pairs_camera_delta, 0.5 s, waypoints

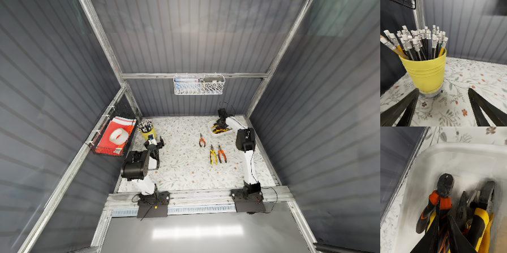R 305 -10 1096, 17 21 96, 58 77 -27, 15. L -288 100 915, -25 -63 73, 96 -22 14, 89. Camera 884, 0 -64 -77

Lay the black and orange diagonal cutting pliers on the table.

R: position x=-5 y=-53 z=-40 rotation rx=+11.1 ry=+0.3 rz=-0.6 grip=-15 | L: position x=+0 y=+0 z=+0
